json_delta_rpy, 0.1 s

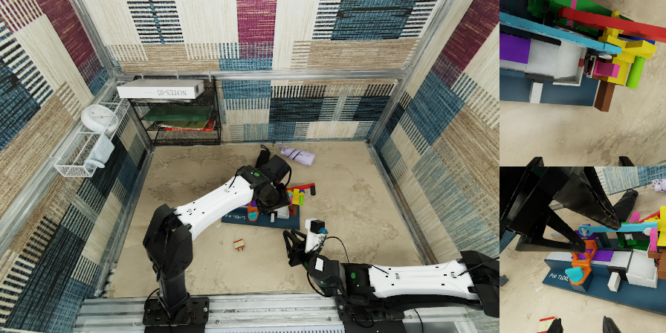R 181 -57 168, 87 43 -26, 30 -86 -42, 29. L 287 -32 167, 20 -39 -90, 11 -90 42, 50. Camera -109 69 863, 63 0 -78, -2 -100 -1

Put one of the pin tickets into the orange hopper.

{"left": {"position": {"x": -6.7, "y": 11.5, "z": -0.4}, "rotation": {"roll": 2.0, "pitch": -0.1, "yaw": 0.7}, "grip": 0.57}}
